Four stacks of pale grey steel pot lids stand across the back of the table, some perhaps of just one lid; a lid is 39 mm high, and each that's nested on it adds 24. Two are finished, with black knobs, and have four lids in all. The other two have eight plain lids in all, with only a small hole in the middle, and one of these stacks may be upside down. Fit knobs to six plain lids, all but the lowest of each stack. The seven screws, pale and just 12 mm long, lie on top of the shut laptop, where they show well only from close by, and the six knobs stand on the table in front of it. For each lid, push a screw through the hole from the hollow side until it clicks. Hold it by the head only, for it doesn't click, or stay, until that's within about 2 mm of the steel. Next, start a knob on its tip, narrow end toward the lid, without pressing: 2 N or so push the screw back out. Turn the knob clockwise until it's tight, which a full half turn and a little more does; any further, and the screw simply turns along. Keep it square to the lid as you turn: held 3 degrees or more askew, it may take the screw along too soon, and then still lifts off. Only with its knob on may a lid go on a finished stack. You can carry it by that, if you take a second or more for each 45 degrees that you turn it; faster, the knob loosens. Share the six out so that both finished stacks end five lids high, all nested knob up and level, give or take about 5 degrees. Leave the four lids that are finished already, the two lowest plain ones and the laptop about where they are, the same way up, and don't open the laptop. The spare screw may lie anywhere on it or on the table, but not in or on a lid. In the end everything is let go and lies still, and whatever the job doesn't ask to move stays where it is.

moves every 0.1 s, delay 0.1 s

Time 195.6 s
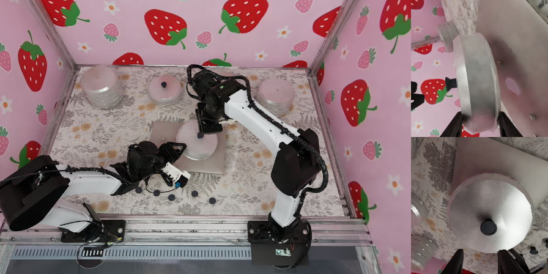C560 R503681366477595519517523404039 L486698354566542563453588491041

R499511499496500498500 L508476504507502492490
R501510497496500498500 L507478504506501493490
R503505495496500498500 L507481503505502494490
R505500492496500498500 L506485501503502495490
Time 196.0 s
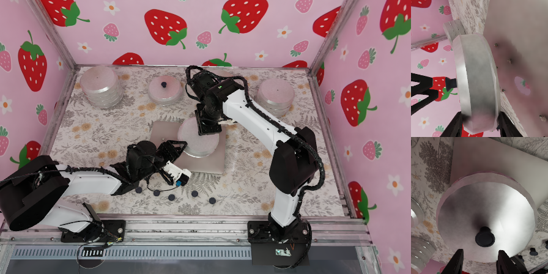C560 R503683366478596517517521404039 L487695355568537564457590494041

R503490495500496501500 L505487502503502495490
R500480500504493504500 L505488502502502495490
R503479500511481505491 L498490515501499495490
R507479498517470506490 L490493528500495494490
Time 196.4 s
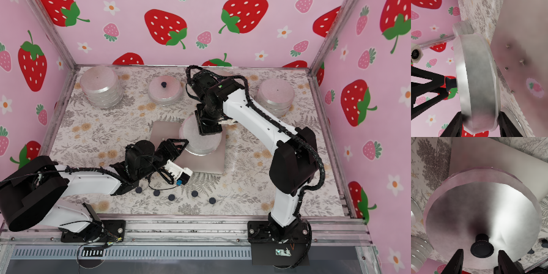C560 R503682366477596516521521405037 L488691355571532563461592498041

R515487492524458503494 L479497548499489493490
R518497489528450500500 L473503559497486493490
R519505489531446497500 L469507565495484493490
R518507491534443495500 L467507567495483492490
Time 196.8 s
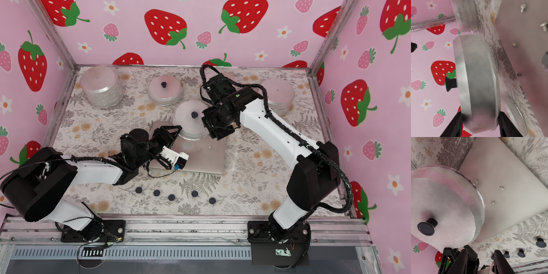C560 R509680361468592523552538423030 L481690371564528572467594493041

R517506492536443494500 L466508566496482491490
R516504492538443493500 L464511566495481491490
R516503493540444491500 L462516565494481492490
R516504492542444490500 L461518565493480492490
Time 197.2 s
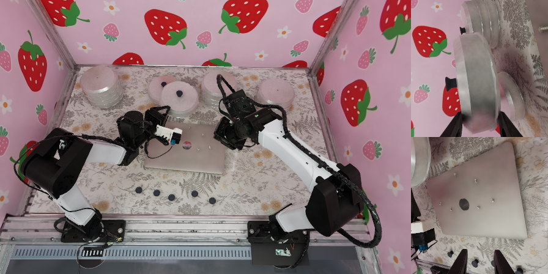C560 R517684356461587530583547472030 L470692393550526583476596484041

R516505492543445488500 L462517562494481492490
R516505491544446486500 L464518559494481492490
R515505492543449485500 L473516545494486493490
R514505491542451484500 L482514533495491494490
